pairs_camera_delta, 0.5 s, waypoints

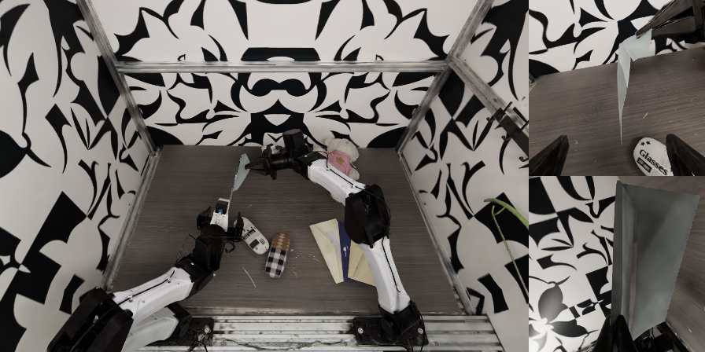R -54 -31 924, -96 17 23, 27 79 55, 1. L -130 120 855, 9 -58 81, 98 20 4, 88. Camera 904, 1 -62 -78

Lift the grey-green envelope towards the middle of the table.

R: position x=-16 y=-9 z=+10 rotation rx=-0.5 ry=+0.2 rz=+1.1 grip=-1 | L: position x=+0 y=+0 z=+0
